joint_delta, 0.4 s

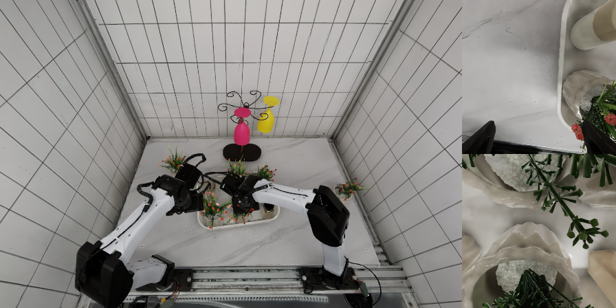R joints 54 114 86 -57 8 47, 250 0 69, 18 -1 -98, 13 -99 4, 0. L joints -23 72 60 -68 -8 -33, 223 230 147, 22 5 -98, 16 -99 -1, 88. Camera -120 59 882, 64 0 -77, -1 -100 0

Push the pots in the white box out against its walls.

R494433415542496494500 L552540566467522564499
